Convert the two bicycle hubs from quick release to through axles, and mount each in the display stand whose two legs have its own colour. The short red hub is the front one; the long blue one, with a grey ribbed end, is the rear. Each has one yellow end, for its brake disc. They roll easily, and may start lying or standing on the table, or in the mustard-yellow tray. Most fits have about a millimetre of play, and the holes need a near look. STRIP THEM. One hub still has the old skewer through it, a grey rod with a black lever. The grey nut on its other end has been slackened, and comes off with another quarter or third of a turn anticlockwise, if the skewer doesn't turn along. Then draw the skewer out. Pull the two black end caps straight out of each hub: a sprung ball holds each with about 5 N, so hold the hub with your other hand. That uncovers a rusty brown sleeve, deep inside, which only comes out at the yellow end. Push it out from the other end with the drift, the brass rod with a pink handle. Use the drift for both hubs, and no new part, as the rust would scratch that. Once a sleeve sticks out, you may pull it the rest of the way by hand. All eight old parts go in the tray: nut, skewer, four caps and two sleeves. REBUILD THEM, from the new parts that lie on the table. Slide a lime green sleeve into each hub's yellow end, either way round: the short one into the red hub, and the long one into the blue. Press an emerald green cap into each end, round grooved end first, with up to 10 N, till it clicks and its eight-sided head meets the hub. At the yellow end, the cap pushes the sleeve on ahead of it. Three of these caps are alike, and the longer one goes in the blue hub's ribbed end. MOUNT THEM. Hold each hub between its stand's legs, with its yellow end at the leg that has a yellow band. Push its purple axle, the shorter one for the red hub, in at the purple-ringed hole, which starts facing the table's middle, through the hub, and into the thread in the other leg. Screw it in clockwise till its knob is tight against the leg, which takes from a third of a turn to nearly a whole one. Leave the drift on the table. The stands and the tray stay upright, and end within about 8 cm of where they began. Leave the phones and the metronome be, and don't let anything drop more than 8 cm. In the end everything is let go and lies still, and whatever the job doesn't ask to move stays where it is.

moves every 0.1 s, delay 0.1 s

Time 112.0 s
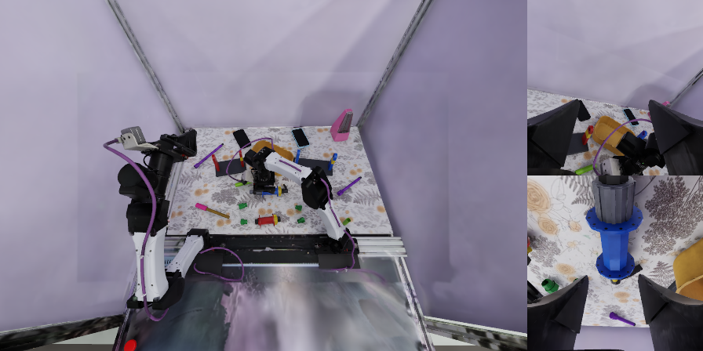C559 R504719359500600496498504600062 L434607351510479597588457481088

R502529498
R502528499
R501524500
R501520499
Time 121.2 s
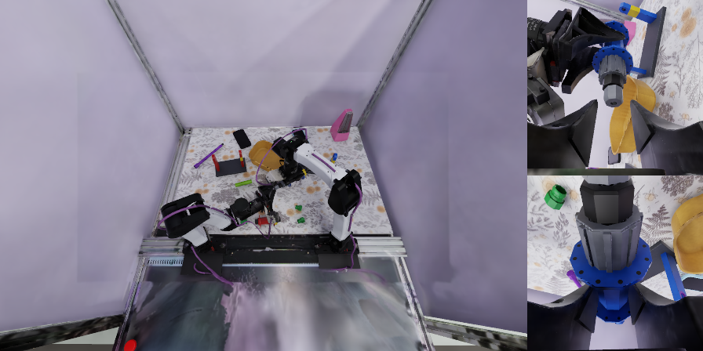C559 R532700363504600497449505586034 L508697348586500551517595473043

L505500501
L508500502500500500500
L507503502
L504506502
L502506500
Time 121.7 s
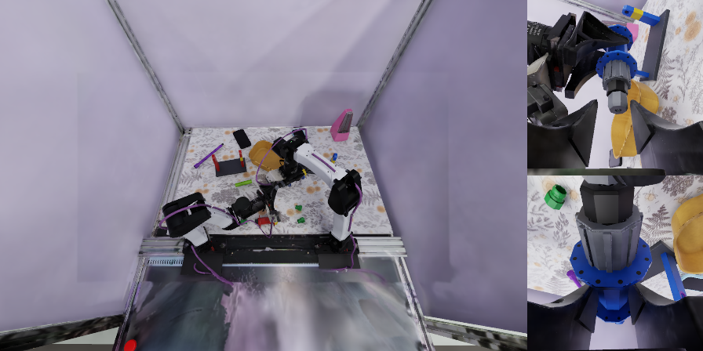C559 R532700363504600497449505586034 L510696349586498551518595473043

L501503500
L501503500
L501503500
L501503500
L500502500
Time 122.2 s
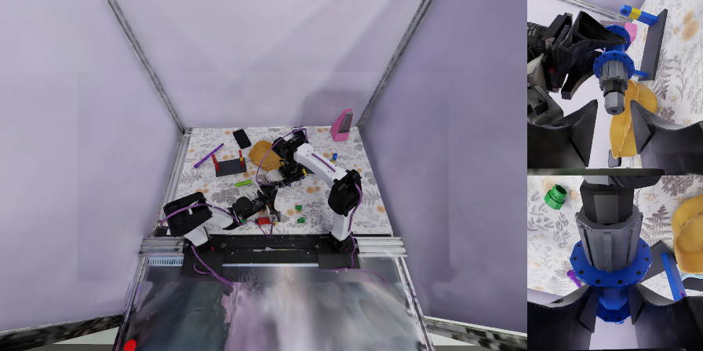C559 R532700363504600497449505586034 L510697349586499551517595473043

hold
hold
hold
L500499500501499499460
L500499500501499499460
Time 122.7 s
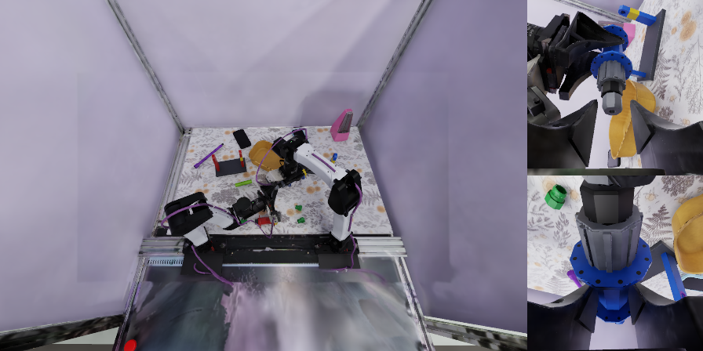C559 R532700363504600497449505586034 L510697349586500550516595473037

L500500500501499500472
L499499501500499500479
L498499501500500500479
L499499501500500500479
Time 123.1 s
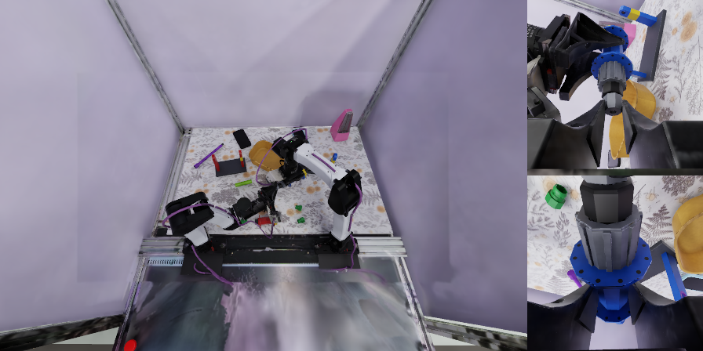C559 R532700362504600497449505586034 L511698348586499551517595473023

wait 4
L500500499490500494490
L500500499481501489490
L500500499472501484490
L500500500467501481490
L500501501464501480490
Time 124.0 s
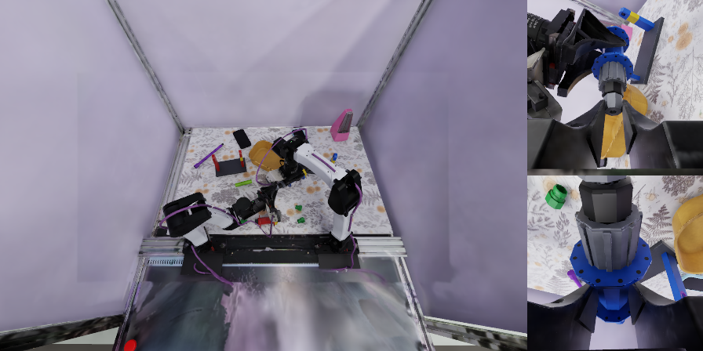C559 R532700362504600496449505586034 L511697348586498551525588460023

L500502500463502480490
L501502500463502479490
L502502499463502479490
L502503499462502479490
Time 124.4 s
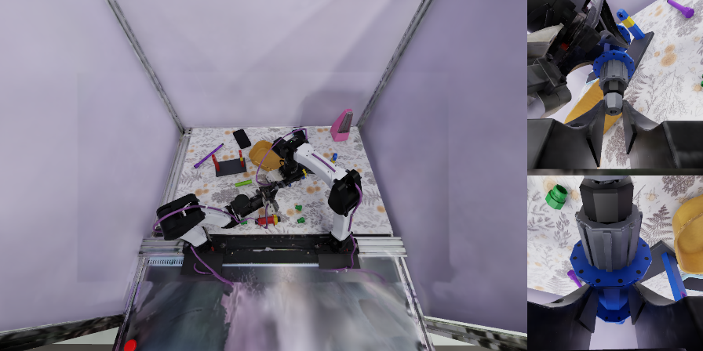C559 R532700362504600496449505586034 L510697349585498552540565436023

L502503498462503479490
L502503498462503479490
L502503497462503479490
L502503497462503479490
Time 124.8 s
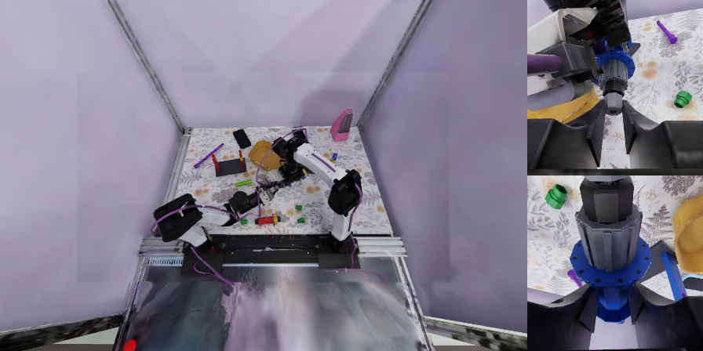C559 R532700362504600497449505586034 L510697349585498552550532420023

L502503496462503479490
L502503496462504479490
L503503496462504480490
L503503495462504480490
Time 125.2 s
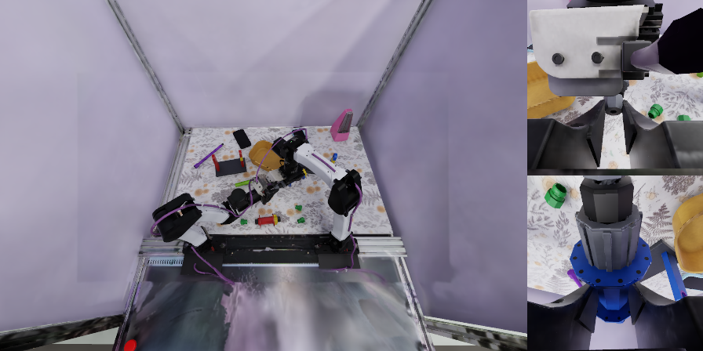C559 R532700363504600497449505586034 L510697349585497553553494415023

L503503495462504480490
L503503496462504479490
L503504496462504479490
L504504496462504479490
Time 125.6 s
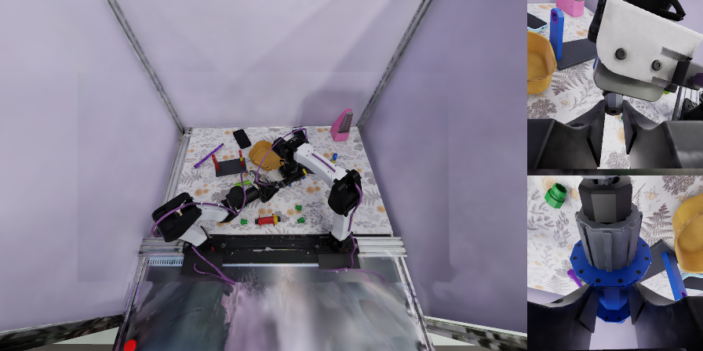C559 R532700363504600497449505586034 L510696350584498554548457424023

L504502495462505478490
L504502494463505478490
L504502494463505478490
L504501494463505478490
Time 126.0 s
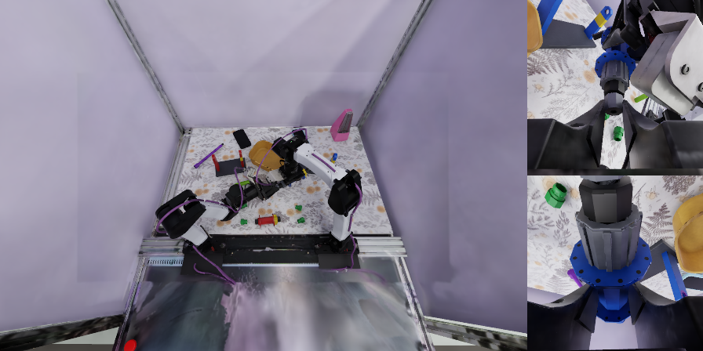C559 R532700363505600497449505586034 L510697350584499554536425444023

L503501493463505478490
L503501493464505478490
L502501493464505478490
L501500493474505483490
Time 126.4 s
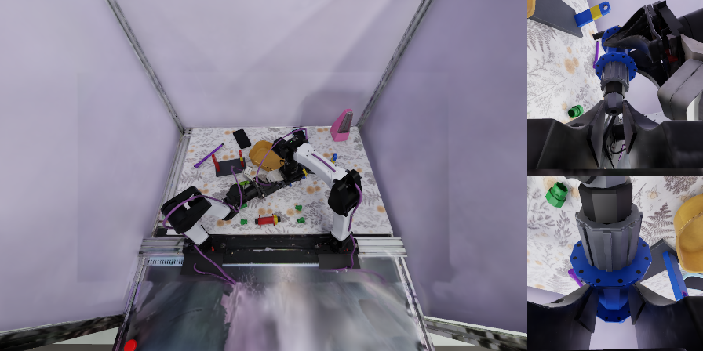C559 R533700362505600496449506586034 L510697350584501554518406472023

R498501500 L500499493483504489490
R497501500 L500499493491504493490
R497501500 L500499493495503496490
R497501500 L500500493497503497490
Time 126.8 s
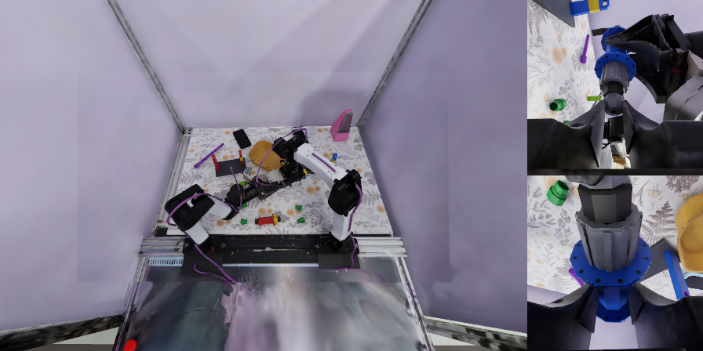C559 R533700362506600496450506586034 L511697350584501554508401489023

R498501500 L500500493499503498490
R498501500 L499501493499503498490
R498501501 L499501494500503499490
L500501495
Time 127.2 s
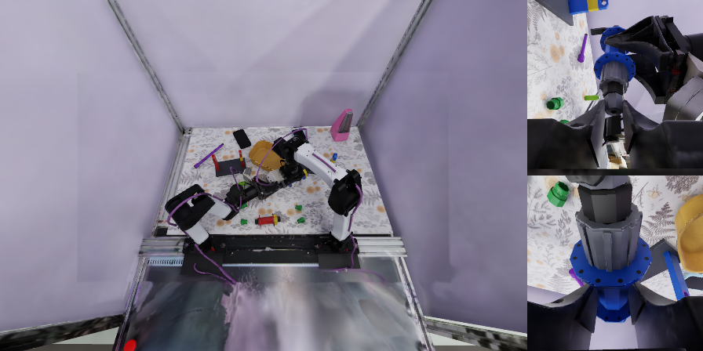C559 R533700362505600496450506586034 L510697350585500553506401491023

L500501496
R500500502 L500502497
R501500502 L500502497
R501500503 L501502497
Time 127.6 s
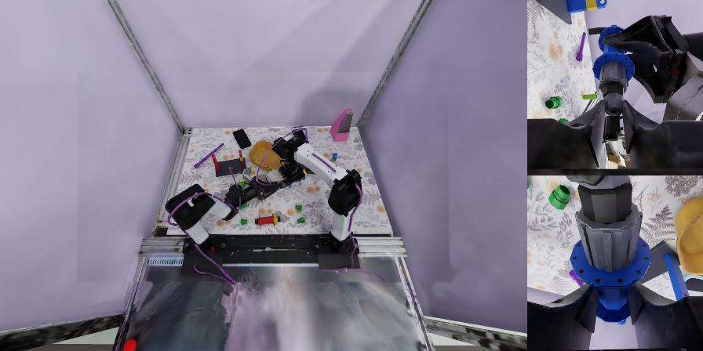C559 R532700362504600495450506586034 L510697350585500553505401491023

R501500503 L501502497
R501500502 L501502498
L501502498
R500500502 L501502498
L501502498
R500500502 L501502498
R501500502 L501502498
R501500502 L501502498
R500500502 L501502498
L501502498
L501502498
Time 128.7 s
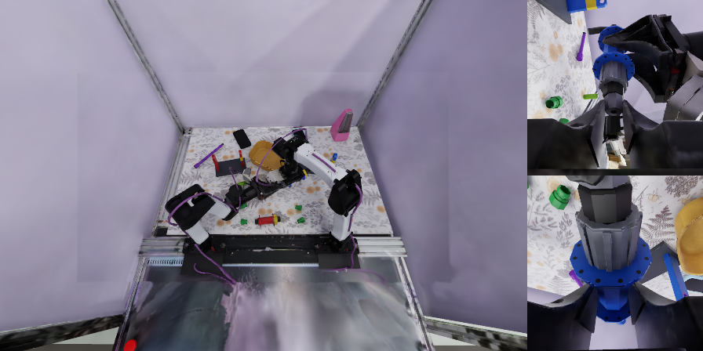C559 R532700362504600495449506586034 L510697350585500553506401490023

L501502499
L498501498
L496501498
L493502496
L491501495
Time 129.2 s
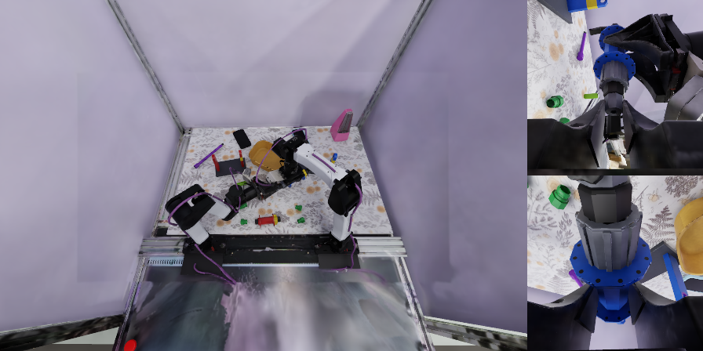C559 R532700362504600495449506586034 L510697349585500552506401490023

R501501502 L491501495
L491498496
L491494496
L491494497
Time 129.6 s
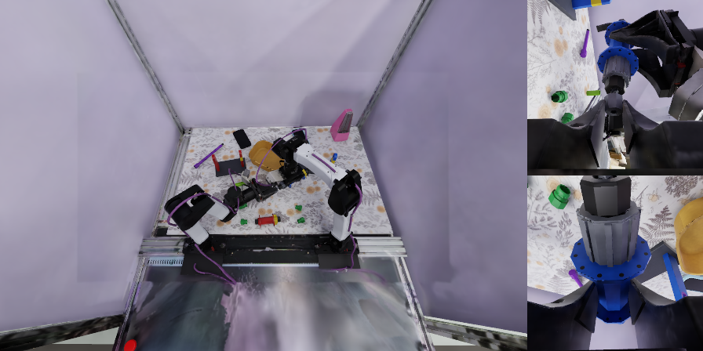C559 R532700362505600496449506586034 L508699347586501551507401491023

L491494499502498499490
R503501493496500499490 L489494507502494499490
R506501488494499498490 L489494511502492499490
R506501488494499498490 L490492514502491498490
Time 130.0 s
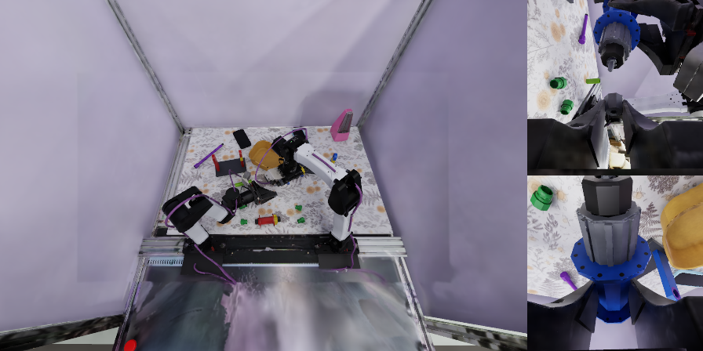C559 R531700365502600501450500586034 L507699343589502545507401491023

R505501489495499498490 L492491516502490498490
R504500492496499498490 L492492517502490498490
R502500494497499499490 L492492517502490499490
R500501496 L491492518502490499490
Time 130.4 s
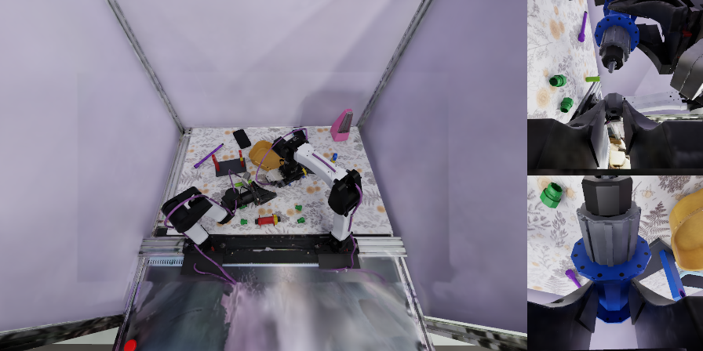C559 R532700363504600498450504586034 L507699342590502544506401491023

L493494516502490499490
L494498515500491500490
L495503513499492501490
L496504510499495501490
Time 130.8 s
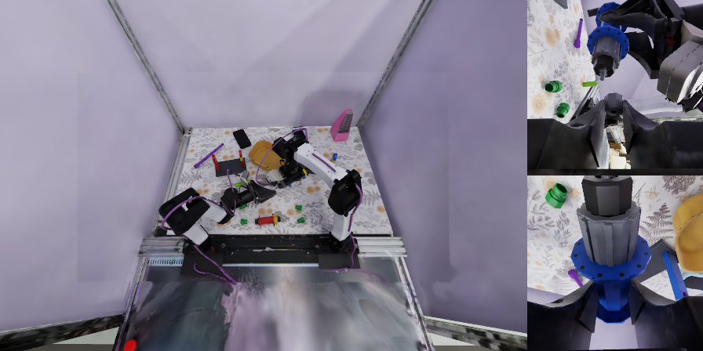C559 R532700362504600497450505586034 L506696344588499548505401489023

L497504506499497501490
L499504502
L501504499
L501503498
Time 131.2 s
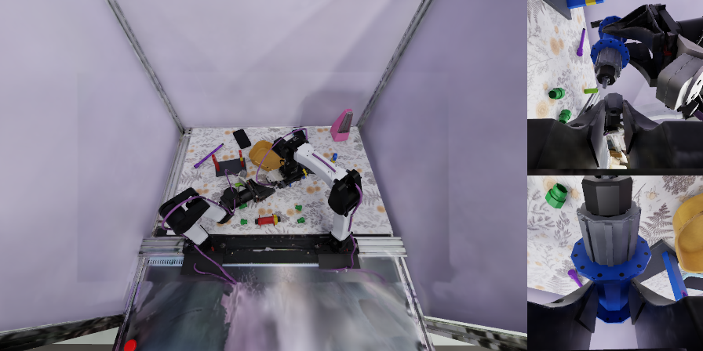C559 R532700362504600497450505586034 L505696346586499552505401489023

L501503498
L501503498
L501502498
L501502498
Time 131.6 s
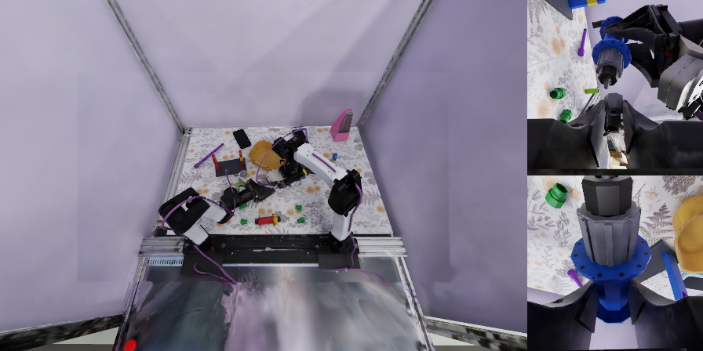C559 R532700363504600497449505586034 L505697346586500552506401489023

L501502498
L501501498
hold
L496500501501500501490
L492500502501500502490
L490498512504500505490
L489493522506500507490
L493489534509501509490
L501484542512502510490
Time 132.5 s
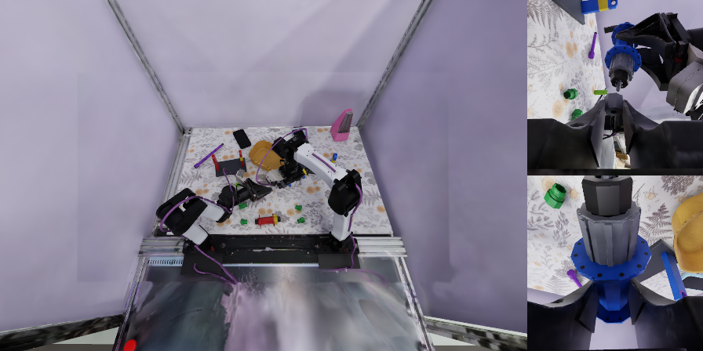C559 R532700363504600497449505586034 L501700350584505554513401489023

L506483535511504508490
L508490534510504510490
L508499536509504513490
L508501544509504515490
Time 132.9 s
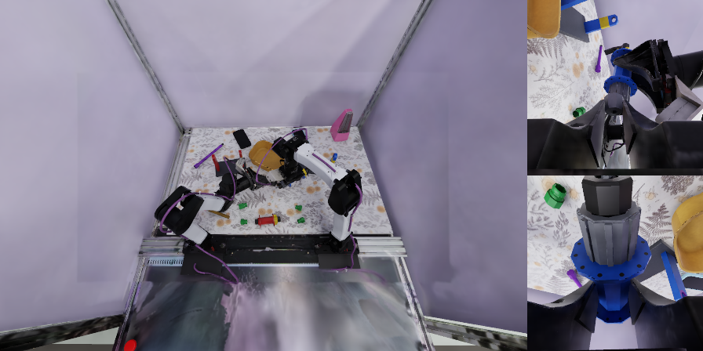C559 R532700363504600497449505586034 L502696361584507553521404479023

L506497535508503511490
R499500500501504501490 L506499534509503511490
R497500500502507501490 L508502535509504512490
R496500500503510502490 L510501545511504513490
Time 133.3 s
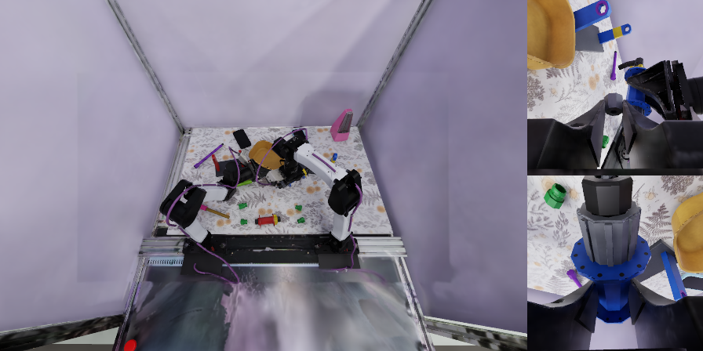C559 R532700363504600497450504586034 L503698372584514553532409472023

R497499500503509502490 L507497537509503510490
R496499500503512502490 L507499535509503511490
R495498500504515502490 L508502535510504512490
R493497500505518503490 L510503543511505513490
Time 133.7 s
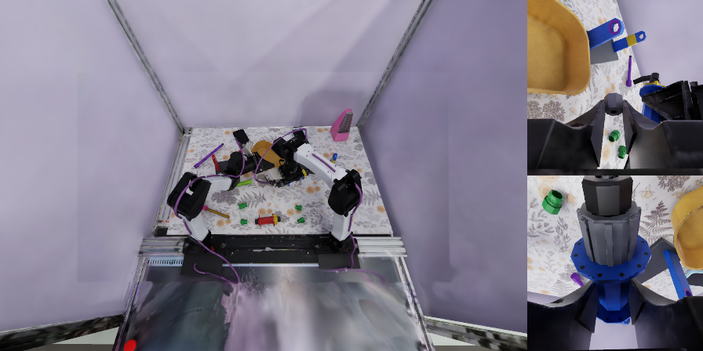C559 R532701363503600499457502590034 L506700383583520552542416465023

R492497501506520503490 L510507547512505514490
R492497501507521503490 L510510545512506515490
R493496502507521502490 L510511541512506515490
R494496502506521501490 L512516538512507515490
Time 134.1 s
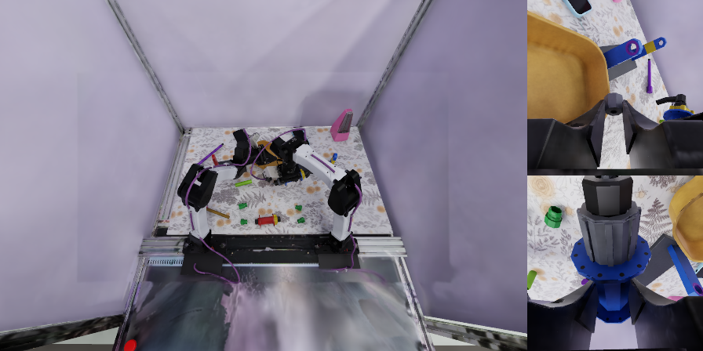C559 R530701363500600501472499596034 L509704397582526551551427455023

R495496503506522501490 L512520536512507515490
R495496504506522501490 L513521534511507514490
R493495505507524501490 L513526529510507513490
R491494506507525501490 L513528524510507512490
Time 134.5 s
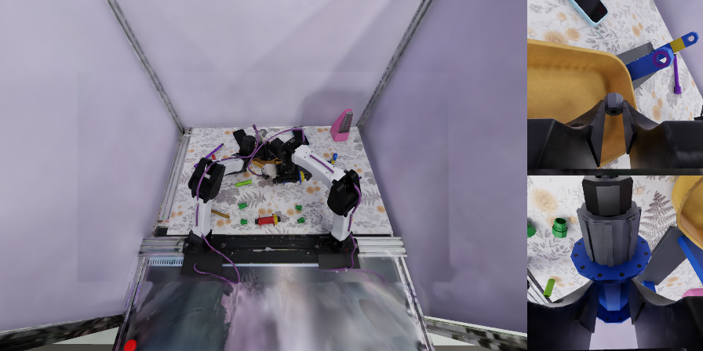C559 R529701361502600503490497599034 L513712407581533549558439445023

R490492507507521501490 L511520517509505509490
R489490508508523501490 L508521513507504506490
R489489508508525501490 L507520510506502503490
R489489507507529501490 L508518510506502501490
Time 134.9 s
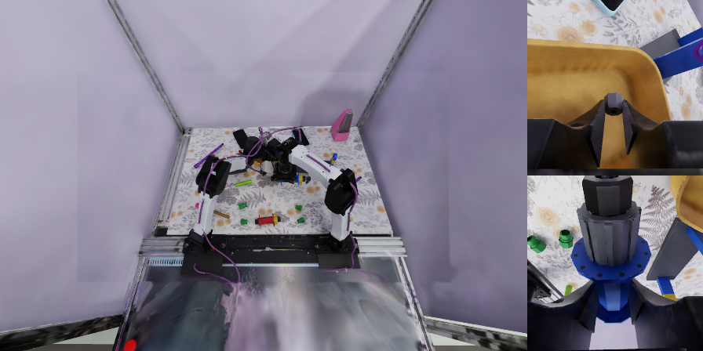C559 R527702362503600506511494599034 L514725411579540546561448440023

R490489506506531501490 L509516510506501499490
R492490504505532500490 L509503510506501498490
R493489502504532500490 L509491510507500497490
R494489501502532500490 L508489508505500497490
